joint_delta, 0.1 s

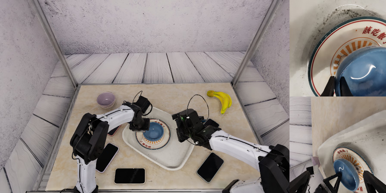R joints 35 80 46 -9 8 98, 330 -104 131, 68 30 -67, -62 -27 -74, 87. L joints -33 112 80 -44 6 -25, 344 69 49, 14 -21 -97, -16 -97 19, 8. Camera -146 37 885, 66 2 -75, 1 -100 -2

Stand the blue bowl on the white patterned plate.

R500500500500500500501 L500500500500500500492
